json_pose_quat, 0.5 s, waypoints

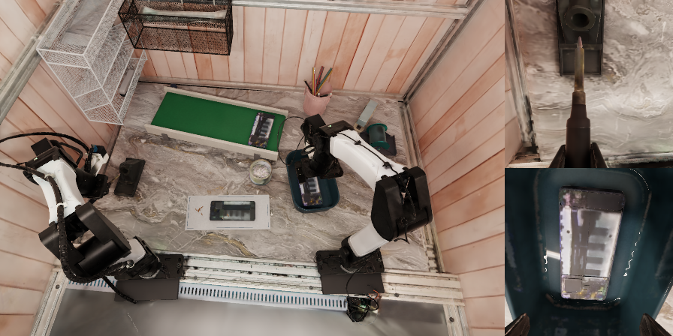R 247 -214 98, -2 -1 -100, 15 -99 0, 90. L 204 440 134, 17 -4 -98, -15 -99 1, 18. Camera -151 0 942, 46 -2 -89, -3 -100 0
{"right": {"position": [0.247, -0.214, 0.098], "rotation": [0.002, 0.997, 0.077, -0.011], "gripper": 0.090}, "left": {"position": [0.204, 0.440, 0.134], "rotation": [0.011, 0.993, -0.076, 0.088], "gripper": 0.018}}

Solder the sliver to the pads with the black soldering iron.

{"right": {"position": [0.247, -0.214, 0.099]}, "left": {"position": [0.229, 0.436, 0.112], "rotation": [0.022, 0.995, -0.060, 0.081], "gripper": 0.000}}
